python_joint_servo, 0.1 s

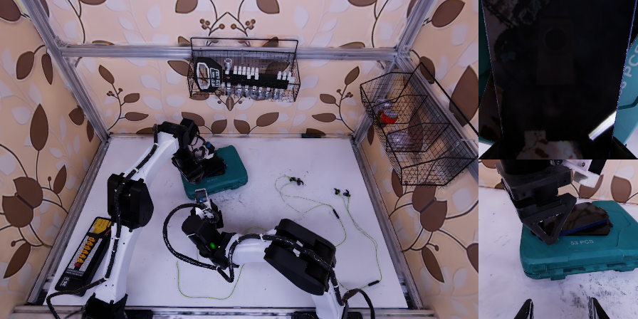R joints 63 114 60 27 49 20, 329 72 110, 93 19 -31, 20 -98 2, 37. L joints -18 141 137 -81 5 31, 470 134 80, 7 -10 -99, -76 -65 1, 71. Camera -118 -47 890, 64 0 -77, 1 -100 0
right.servo_j([1.104, 1.990, 1.048, 0.464, 0.848, 0.344])
right.gripper.move(0.037)
left.servo_j([-0.322, 2.467, 2.390, -1.406, 0.085, 0.542])
left.gripper.move(0.071)

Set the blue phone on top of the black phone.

right.servo_j([1.104, 1.990, 1.048, 0.464, 0.846, 0.344])
left.servo_j([-0.322, 2.475, 2.406, -1.413, 0.084, 0.535])
left.gripper.move(0.031)
